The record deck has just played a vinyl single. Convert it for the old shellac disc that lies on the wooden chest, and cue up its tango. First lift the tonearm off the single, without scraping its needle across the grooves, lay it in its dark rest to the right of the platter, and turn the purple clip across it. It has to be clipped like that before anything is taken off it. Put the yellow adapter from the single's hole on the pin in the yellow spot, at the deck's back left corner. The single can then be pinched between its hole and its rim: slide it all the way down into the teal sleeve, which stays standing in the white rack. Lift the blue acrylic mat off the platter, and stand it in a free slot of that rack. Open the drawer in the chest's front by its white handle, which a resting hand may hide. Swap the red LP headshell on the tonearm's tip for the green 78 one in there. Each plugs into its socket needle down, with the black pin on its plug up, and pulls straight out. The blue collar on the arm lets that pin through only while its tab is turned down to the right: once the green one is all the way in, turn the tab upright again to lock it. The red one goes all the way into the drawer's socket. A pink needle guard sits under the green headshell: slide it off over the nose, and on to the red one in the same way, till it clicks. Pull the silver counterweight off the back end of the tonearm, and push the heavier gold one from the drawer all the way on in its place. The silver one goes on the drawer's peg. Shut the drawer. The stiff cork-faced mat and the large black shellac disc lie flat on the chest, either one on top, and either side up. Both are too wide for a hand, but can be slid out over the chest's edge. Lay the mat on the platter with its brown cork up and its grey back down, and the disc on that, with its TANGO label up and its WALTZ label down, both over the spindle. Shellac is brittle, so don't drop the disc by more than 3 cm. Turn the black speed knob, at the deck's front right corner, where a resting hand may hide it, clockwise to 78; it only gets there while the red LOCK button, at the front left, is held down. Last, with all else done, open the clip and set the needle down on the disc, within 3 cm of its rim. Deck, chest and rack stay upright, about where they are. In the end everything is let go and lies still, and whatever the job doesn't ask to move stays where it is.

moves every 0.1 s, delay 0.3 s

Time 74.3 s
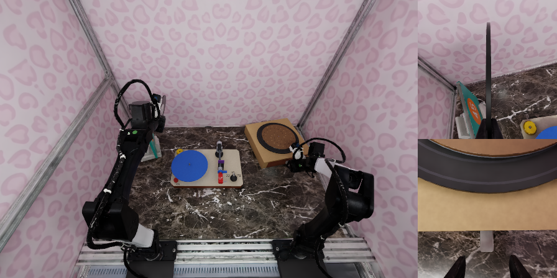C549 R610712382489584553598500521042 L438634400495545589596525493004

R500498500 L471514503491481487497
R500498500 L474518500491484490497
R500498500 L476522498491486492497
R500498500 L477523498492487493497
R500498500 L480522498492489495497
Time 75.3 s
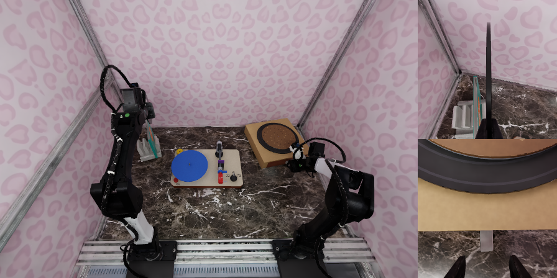C549 R610711382489584553598499521042 L423632408480551583597499524004

L489519493495496501497
L490514493496496501497
L491511493497496501497
L491510493497496501497
L491511492497496501497
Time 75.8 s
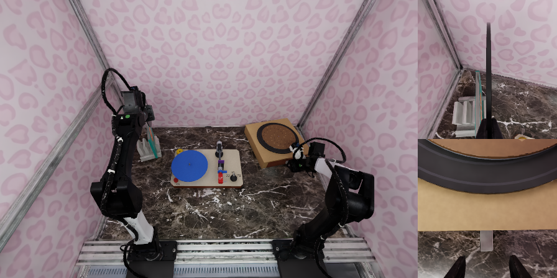C549 R610711382489584553598499521042 L421636408479554581597498526004

L491511492496496501497
L492508492497497501497
L494501493498498501497
L497500494
L500500496
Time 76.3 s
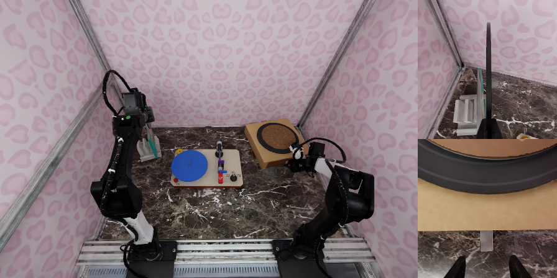C549 R610711382489584553598499521042 L420639408477555580596499527004

L501502497
L501503498
L501502499
hold
hold
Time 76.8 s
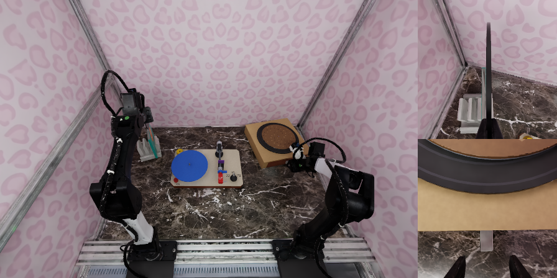C549 R610711382489584553598499521042 L419638406476555580596500529004

hold
hold
L501499501
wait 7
R499504503
R498509506
R498512508
R499515510
R500517510
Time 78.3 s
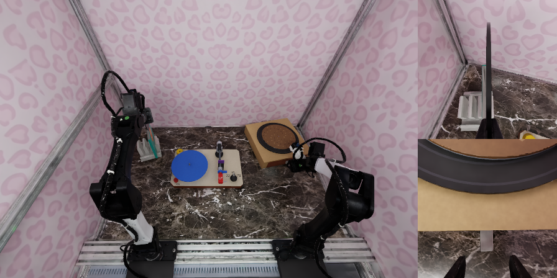C549 R610711382489584553598499521042 L419639406476557579596500529004

R501515510
R501513510
R501512511
R501513511
R501511510
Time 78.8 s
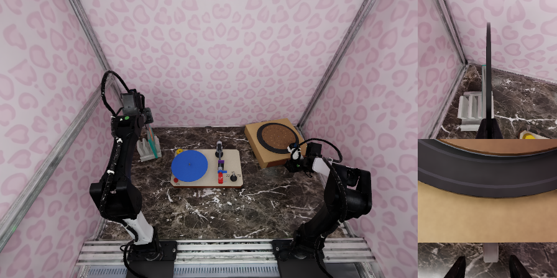C549 R609714383488584553598500522042 L419639406476557579596500529004

R502508508
R502505508
R502505507
R502505507
R502506506500501501494
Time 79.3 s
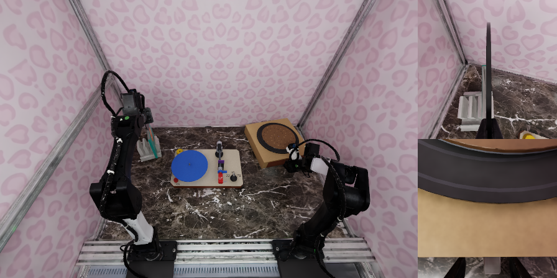C549 R609717385488584552598500522042 L419639406476556579596500529004

R502504506500501501494
R502501505501501500488
R502497505502500500488
R501497503501500500488
R500498501500500500488
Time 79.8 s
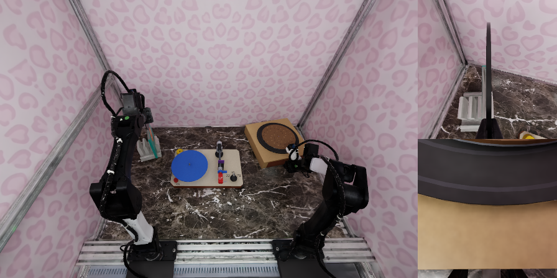C549 R609719385488585552598500521035 L419639406476556579596500529004

R500500500500500500488
R500501498499500500490
R500502498499500500492
R500502498499500500495
R500502498499500500495
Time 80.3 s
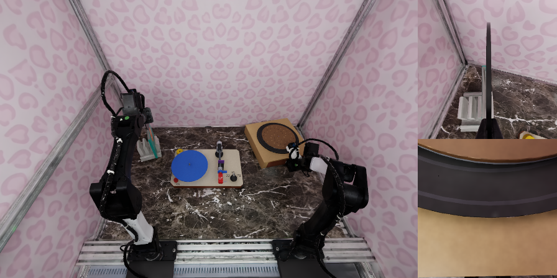C549 R609718387489584553598500521014 L419639406476556579596500529004

R500501498499500500504
R500502498
R500502498
R500501498
R500501498
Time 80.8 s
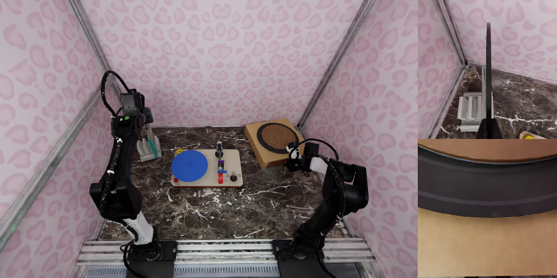C549 R609718387489584553598500521014 L419639406476556579596500529004

R500501498
R500501498
R500501498
R500501498
R500501498
R500501498
hold
hold
R499501498
R500501499
R500501498
R499501499
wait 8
R501501494 L497500500500499500497
R501501490 L495500500
R504501478 L493501500500498500497
R506501466 L490501500
R506501455500499501500 L491501500
R507502451 L493501500
R507501452 L496501500
R506501456 L498501501
R504501467 L498501501
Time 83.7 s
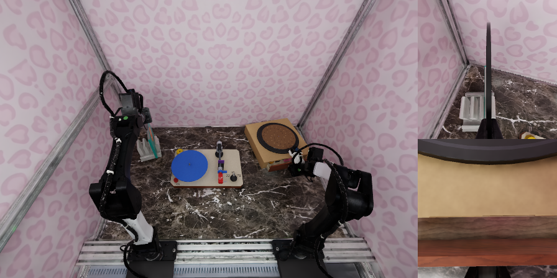C549 R611718378489584553598500521014 L417639406475556579595500530004

R503501472 L497504501
R502501476 L497506501
R501501480 L498507501
R501501482 L499512501498499500497
R501501483 L499512501
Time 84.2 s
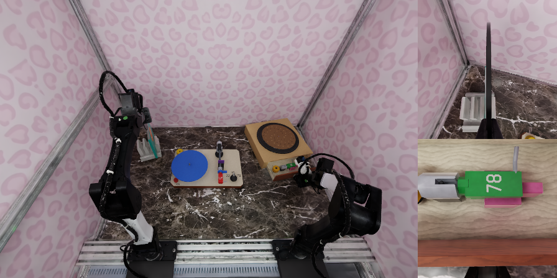C549 R614718364489584553598500521014 L417639406475556579595500531004

R501501486 L499511501
R500501490 L499513501
R499500494 L499513500
R499501495 L499513500498499500497
R499500495 L499512500
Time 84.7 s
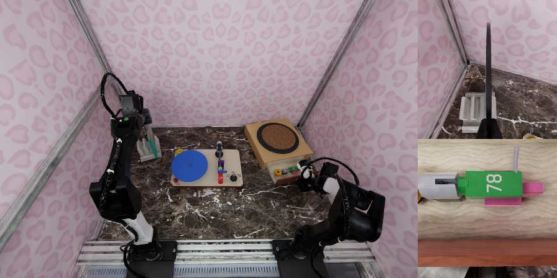C549 R615718359489584553598500521014 L416641406475556579595500531004

R499501496 L499510500
R498500498 L499510500498499500497
R498500499 L499508499
R498500499 L499504499
R498500499 L499504499
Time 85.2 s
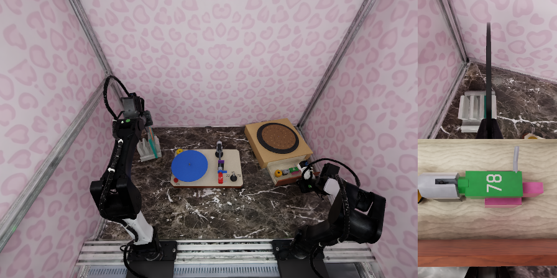C549 R616718358489584553598500521014 L416645407475557578595500531004

R498500499 L499504499
R498501499 L499505499
R498500499 L499504499
R498500499 L499504499
R498501498 L499504499
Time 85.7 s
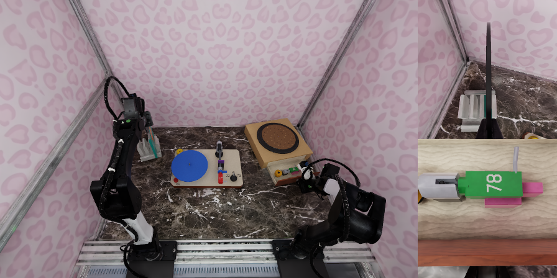C549 R616718358488584554598500521014 L416645407475558578595500531004

R498500499 L499504499
R498500499 L500504499
R498501498 L500504499
R498501499 L501504499
R498500499 L500504500
R498500498 L500504500
R498500499 L500503500
R498500499 L500503500
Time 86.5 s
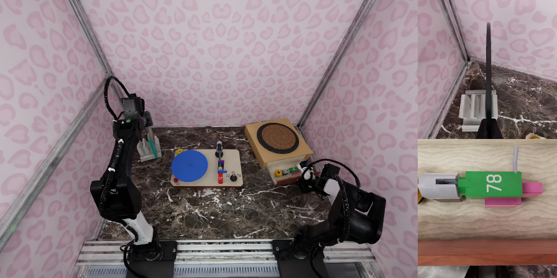C549 R616718358488583554598500521014 L416645406474558577595501531004

R498501498 L500502500
R498500499 L500502500
R498500499
R499500499
L500505502498500498497
R500500499 L500509503495500498497
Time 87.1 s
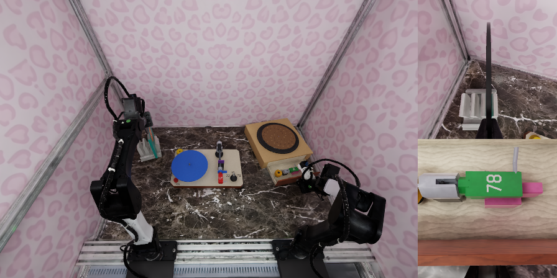C549 R616718358488583554598500521014 L416646406474558577595501531004

L500515504491501496497
L500515506489501495497
R500500500500500500524 L499512506489501494497
R500500500500500500524 L499511504489500494497
R501498503501500499515 L499512502489500494497
R503493510504500498500 L500515501488501494497
R504493511504500498500 L500517501488501493497
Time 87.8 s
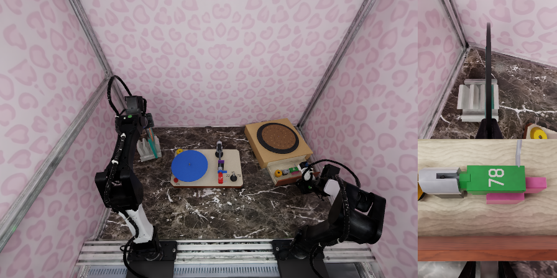C549 R615719356487585552598502521030 L416654409476569568595502532004

R505493510504500498500 L500518501487501493497
R506487505504501498500 L500521500487500493497
R505482500503501498500 L501524500487500494497
R504471493501498498500 L501527498488500494497
R502464486499496498500 L501528499489501494497
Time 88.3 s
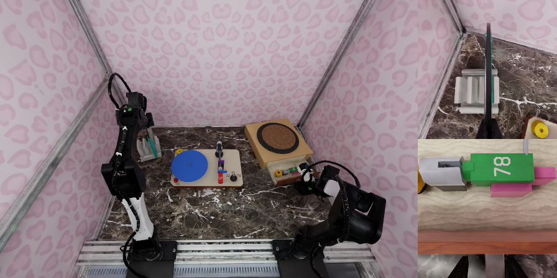C549 R615719355487585551598502521037 L414660411480579558595501532004

R496466490495489495500 L500525498491500495497
R488472494492483494500 L499521500493500495497
R483481498489480493500 L500511499496500496497
R481486497487478491500 L501503499498500497497
R483491496486478490506 L501499498
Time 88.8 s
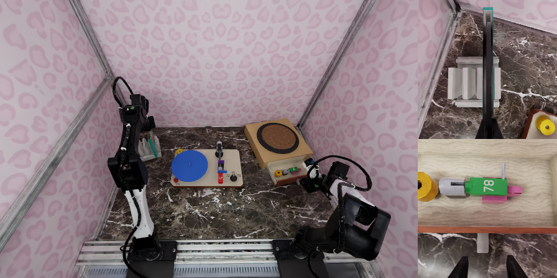C549 R617706355490583555597495525037 L414672412483587546595502532004

R485494496486478490506 L501499498
R487497496486478490505 L501499498
R487498497486478489500 L501499498
R488500497487478489500 L501500498
R488501497487478489500
